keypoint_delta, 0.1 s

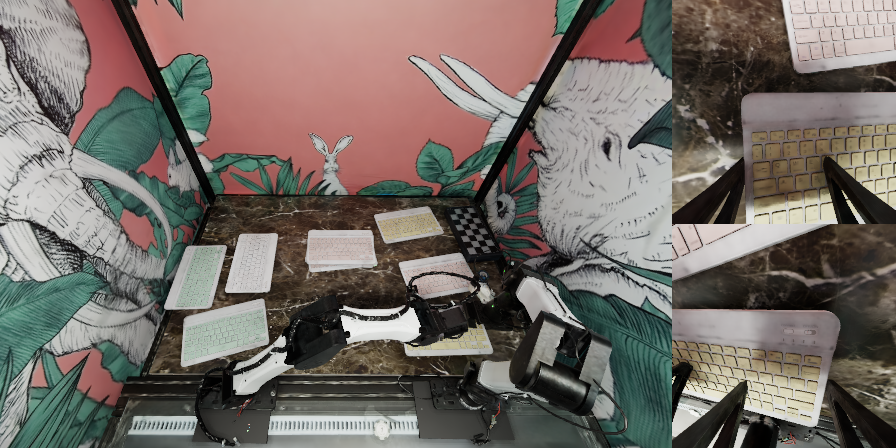R 417 814 301, -20 98 0, 98 20 -1, 80. L 243 828 297, 16 91 38, 98 -18 0, 78. Camera 869, 1 77 64, 100 -1 0

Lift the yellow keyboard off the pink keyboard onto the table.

R496517501482488503487504505 L510499499525476504541501507
